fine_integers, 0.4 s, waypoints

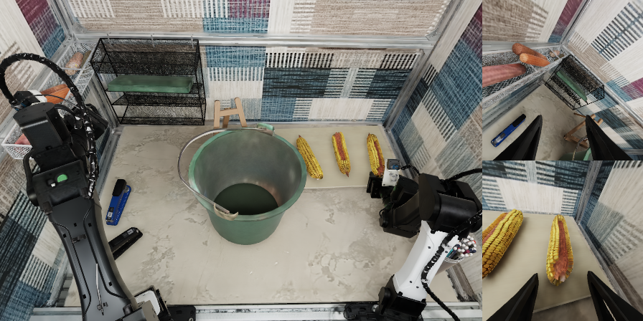R 440 -426 46, 94 -19 -30, -15 -98 16, 72. L 328 429 436, 93 23 -28, 35 -75 56, 60. Camera -147 94 885, 62 -2 -79, -2 -100 1
43983,-42634,4626,23649,-438,17146,7233,32785,42881,43565,21301,9810,17325,5978

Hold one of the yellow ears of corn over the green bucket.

47234,-43112,3749,23714,-377,16989,6756,32737,42921,43590,21304,9869,17315,6012
